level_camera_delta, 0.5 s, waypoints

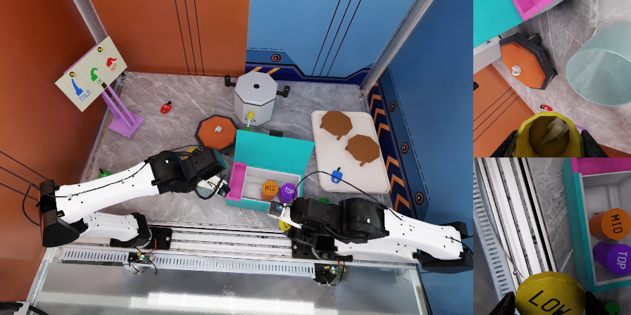R 168 734 173, -37 90 21, 32 -9 94, 58. L -103 716 349, 6 78 62, -56 54 -63, 56. Camera 913, 2 89 46, 100 -2 0

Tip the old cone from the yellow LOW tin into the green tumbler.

R500500500500500500497 L485505501502498508494
